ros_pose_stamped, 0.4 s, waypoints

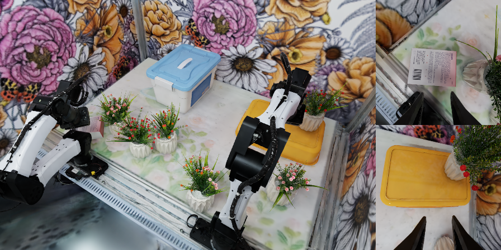R 440 -334 196, 56 -11 -82, 8 -98 18, 42. L 91 374 115, 41 37 -84, 71 -70 3, 45. Camera -265 -341 810, 59 35 -73, 51 -86 0
right_pose: {position: {x: 0.4395, y: -0.3339, z: 0.1962}, orientation: {x: 0.952, y: 0.065, z: 0.288, w: 0.077}}
right_gripper: {position: 0.0419}
left_pose: {position: {x: 0.0909, y: 0.3738, z: 0.1149}, orientation: {x: -0.883, y: -0.372, z: -0.271, w: 0.095}}
left_gripper: {position: 0.0449}

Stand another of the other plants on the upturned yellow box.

right_pose: {position: {x: 0.3054, y: -0.2004, z: 0.1773}, orientation: {x: 0.912, y: 0.290, z: 0.286, w: -0.047}}
right_gripper: {position: 0.0472}
left_pose: {position: {x: 0.0909, y: 0.3737, z: 0.1149}, orientation: {x: -0.882, y: -0.372, z: -0.272, w: 0.095}}
left_gripper: {position: 0.0445}
